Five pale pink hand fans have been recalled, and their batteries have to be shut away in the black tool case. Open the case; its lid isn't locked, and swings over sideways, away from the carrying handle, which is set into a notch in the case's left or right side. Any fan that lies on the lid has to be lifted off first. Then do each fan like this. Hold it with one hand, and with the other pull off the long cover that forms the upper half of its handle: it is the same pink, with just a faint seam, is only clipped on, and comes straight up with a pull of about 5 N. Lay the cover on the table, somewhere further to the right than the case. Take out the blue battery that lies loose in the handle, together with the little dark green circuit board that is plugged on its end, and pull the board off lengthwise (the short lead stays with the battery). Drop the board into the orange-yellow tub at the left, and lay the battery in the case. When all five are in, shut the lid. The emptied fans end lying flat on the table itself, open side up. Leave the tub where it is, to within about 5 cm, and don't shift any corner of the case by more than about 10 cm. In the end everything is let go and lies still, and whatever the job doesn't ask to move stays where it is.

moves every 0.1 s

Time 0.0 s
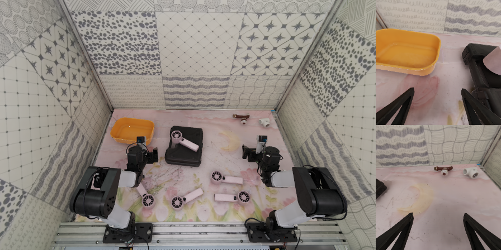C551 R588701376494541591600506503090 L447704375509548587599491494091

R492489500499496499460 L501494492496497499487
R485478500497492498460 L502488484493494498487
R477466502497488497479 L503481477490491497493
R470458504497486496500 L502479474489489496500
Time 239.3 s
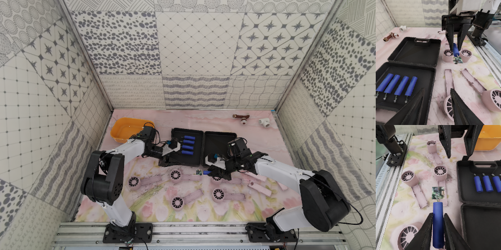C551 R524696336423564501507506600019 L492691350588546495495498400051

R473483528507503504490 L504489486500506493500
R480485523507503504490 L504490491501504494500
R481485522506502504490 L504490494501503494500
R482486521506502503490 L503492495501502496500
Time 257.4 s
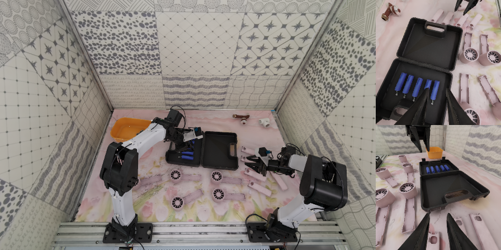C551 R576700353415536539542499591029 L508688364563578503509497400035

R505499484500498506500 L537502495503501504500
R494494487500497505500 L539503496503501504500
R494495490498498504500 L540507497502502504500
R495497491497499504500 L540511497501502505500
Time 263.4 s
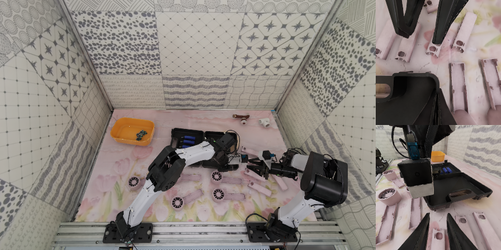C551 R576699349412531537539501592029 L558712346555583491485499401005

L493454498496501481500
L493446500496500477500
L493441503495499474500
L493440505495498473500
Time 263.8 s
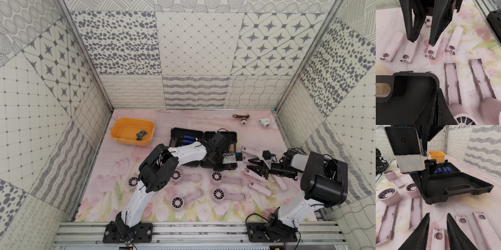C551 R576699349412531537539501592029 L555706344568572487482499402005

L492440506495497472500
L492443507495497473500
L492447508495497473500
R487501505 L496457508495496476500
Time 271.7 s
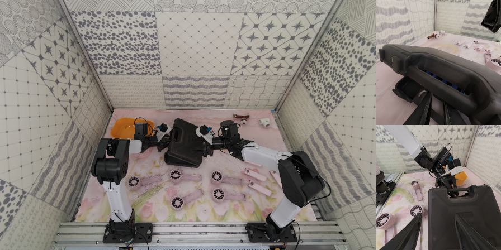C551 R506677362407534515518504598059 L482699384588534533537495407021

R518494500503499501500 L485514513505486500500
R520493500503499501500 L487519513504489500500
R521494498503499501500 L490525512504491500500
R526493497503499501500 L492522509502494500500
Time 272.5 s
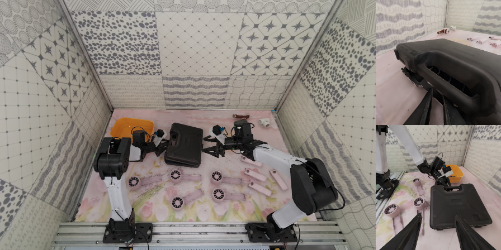C551 R518674360407533516518503598059 L475710386583533545549497413021

R509498498 L481497485
R505498500 L479492480503501499500
R504498500 L477491476503502499500
R504497501 L479481476503503499500
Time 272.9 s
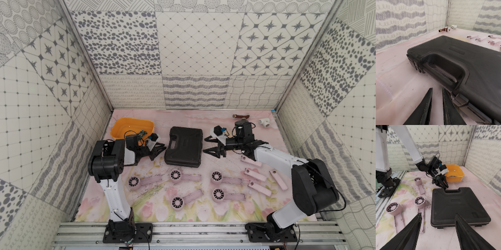C551 R519674360407533515517503599059 L467710380582533547551496414021

R504497502 L480473476503503500500
R503497502 L485467479502503500539
R502498501 L490468481501503499539
R501498500 L494475483498503499521
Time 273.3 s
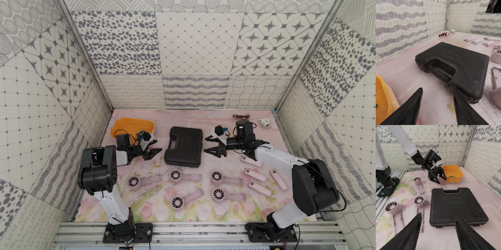C551 R520674360407532515517501599059 L462699376582531548550501414059

L498487486497503499500
L498489489497502499500
L498487492
L496484494
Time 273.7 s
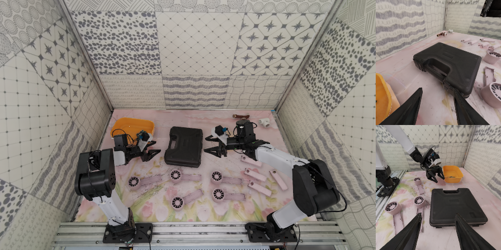C551 R520673360406532515516501599059 L461697373582533546549498413059

L496482495
L497483496
L497483497
L497483497
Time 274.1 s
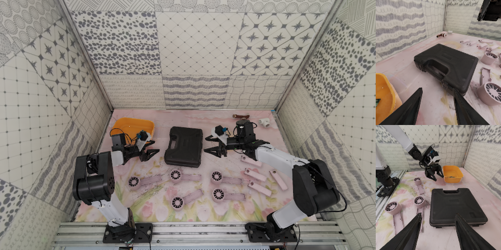C551 R520673360406532515516501599059 L460694372582533546549497413059

L497483498
L498486498
L500489499
L500491500
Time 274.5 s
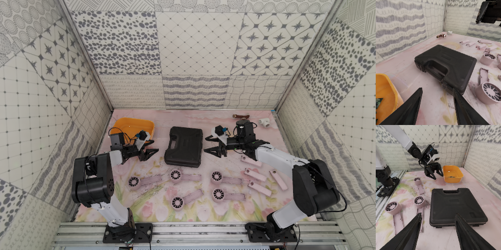C551 R520673360406532515516501599059 L459693371583533546549497413060

L500491500
L500491501
L500490501
L500491501
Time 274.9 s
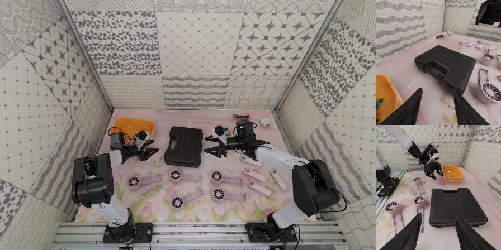C551 R520673360406532515516501599059 L459691371583532546549498413060

L499494500
L499498500
hold
hold
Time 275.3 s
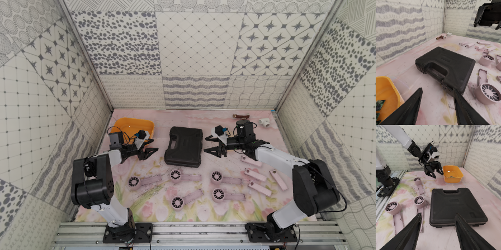C551 R520673360406532515516501599059 L459690371583532546549498413060

hold
hold
hold
hold
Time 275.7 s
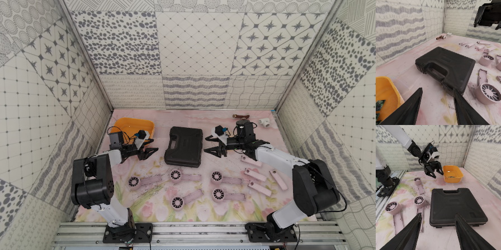C551 R520673360406532515516501599059 L459690371583532546549499413060

hold
hold
hold
hold
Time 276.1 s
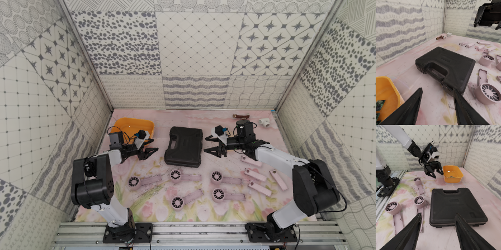C551 R520673360406532515516501599059 L459690371583532546549499413060

hold
hold
hold
hold
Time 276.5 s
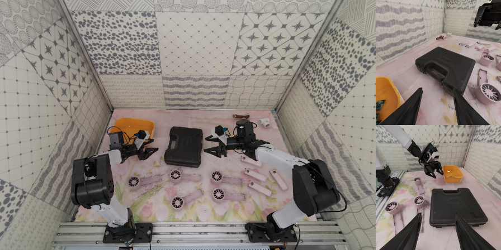C551 R520673360406532515516501599059 L459690371583532546549499413060

done
